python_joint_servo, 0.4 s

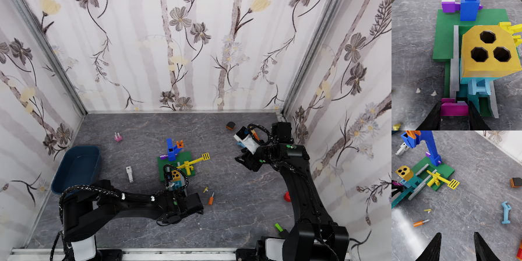R joints -5 74 64 -50 -36 -46, 314 -235 219, 45 54 -71, 77 -64 0, 38. L joints -68 108 58 -33 -44 -78, 238 38 45, 69 16 -70, 22 -98 0, 29. Camera -128 -65 903, 64 0 -77, 0 -100 0
right.servo_j([-0.089, 1.288, 1.118, -0.871, -0.625, -0.802])
right.gripper.move(0.038)
left.servo_j([-1.182, 1.876, 1.020, -0.570, -0.769, -1.368])
left.gripper.move(0.029)

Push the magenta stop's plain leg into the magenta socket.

right.gripper.move(0.039)
left.servo_j([-1.184, 1.872, 1.023, -0.566, -0.776, -1.369])
left.gripper.move(0.044)
